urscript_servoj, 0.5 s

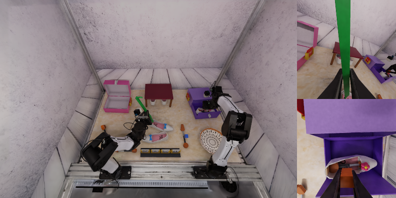R joints -11 112 90 -48 -5 -13, 448 -381 106, 37 1 -93, 5 -100 0, 24. L joints -43 85 25 60 -30 -25, 346 102 197, 98 -22 0, -20 -89 40, 13. Camera -139 71 902, 65 2 -76, 0 -100 -2
servoj([-0.1857, 1.9479, 1.5775, -0.8417, -0.0908, -0.2344]) # right
rq_move(191) # right
servoj([-0.7419, 1.4920, 0.4325, 1.0447, -0.5266, -0.4299]) # left
rq_move(220) # left

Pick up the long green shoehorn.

servoj([-0.1960, 1.9269, 1.4801, -0.7719, -0.0977, -0.2425]) # right
rq_move(255) # right
rq_move(255) # left
